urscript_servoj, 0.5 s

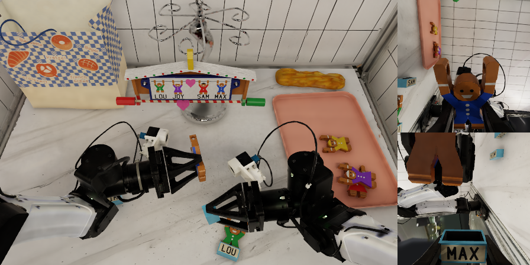R joints 28 76 25 29 -64 71, 187 -32 166, -6 98 -17, -1 -17 -99, 47. L joints -29 98 30 68 48 -96, 280 4 181, 22 -98 0, 10 2 100, 33. Camera 4 5 714, 56 -1 -83, -1 -100 1
servoj([0.4957, 1.3305, 0.4340, 0.5078, -1.1092, 1.2379]) # right
rq_move(126) # right
servoj([-0.5023, 1.7044, 0.5227, 1.1857, 0.8406, -1.6739]) # left
rq_move(165) # left

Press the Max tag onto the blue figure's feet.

servoj([0.4744, 1.3584, 0.4359, 0.7875, -1.0558, 1.4967]) # right
rq_move(246) # right
servoj([-0.5119, 1.7199, 0.5236, 1.2600, 0.8288, -1.6901]) # left
rq_move(255) # left
